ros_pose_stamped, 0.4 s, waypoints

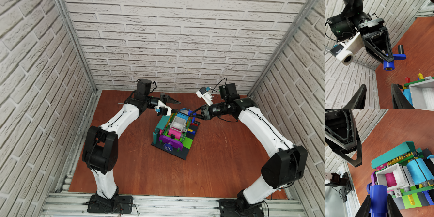R 357 -70 268, 15 82 -55, 67 -50 -55, 23. L 375 13 295, -4 -99 -15, -57 15 -81, 38. Camera -111 93 905, 61 -2 -79, 2 -100 4
right_pose: {position: {x: 0.3568, y: -0.0699, z: 0.2684}, orientation: {x: -0.833, y: -0.285, z: -0.234, w: 0.413}}
right_gripper: {position: 0.0233}
left_pose: {position: {x: 0.3753, y: 0.0127, z: 0.2949}, orientation: {x: 0.214, y: -0.728, z: 0.617, w: 0.209}}
left_gripper: {position: 0.0378}

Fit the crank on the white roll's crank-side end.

right_pose: {position: {x: 0.3320, y: -0.1431, z: 0.1244}, orientation: {x: -0.784, y: -0.321, z: -0.248, w: 0.470}}
right_gripper: {position: 0.0123}
left_pose: {position: {x: 0.3767, y: 0.0877, z: 0.3005}, orientation: {x: 0.446, y: -0.669, z: 0.559, w: 0.200}}
left_gripper: {position: 0.0388}
